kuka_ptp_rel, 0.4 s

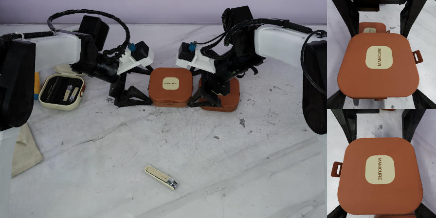R joints 17 127 96 -42 -40 -65, 431 -66 70, 3 68 -73, 100 -5 0, 93. L joints -14 133 96 -34 56 67, 436 45 69, -3 -86 -51, -100 4 0, 94. Camera -119 -3 724, 59 1 -80, 1 -100 -1

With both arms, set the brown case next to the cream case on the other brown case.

R: PTP_REL {A1 -0.14, A2 0.39, A3 0.67, A4 -0.79, A5 -0.03, A6 -0.34}
R: GRIP(93.4)
L: PTP_REL {A1 -0.02, A2 0.09, A3 0.03, A4 0.24, A5 0.10, A6 -0.31}
L: GRIP(94.0)
